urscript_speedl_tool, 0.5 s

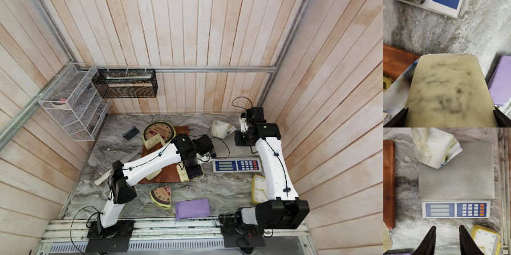R 238 632 437, -2 89 46, 100 1 2, 27. L 6 717 342, 9 98 18, 32 14 -94, 86. Camera 890, 0 77 63, 100 0 0

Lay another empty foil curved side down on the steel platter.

speedl(in_tool([0.018, -0.151, -0.001, 0.72, -0.06, -0.26]), a=5) # right
rq_move(183) # right
speedl(in_tool([-0.078, -0.045, 0.012, -0.10, 0.08, 1.00]), a=5) # left
rq_move(28) # left
